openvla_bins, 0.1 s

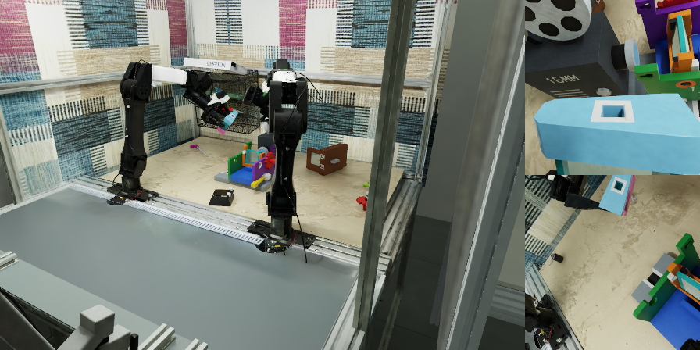R -35 -224 1302, -56 24 79, 79 43 43, 92. L -153 -229 1534, 77 63 10, -43 63 -65, 60. Camera 576, 0 -93 -37

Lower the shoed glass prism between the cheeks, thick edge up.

128 130 129 120 128 135 255 128 131 126 136 134 131 125
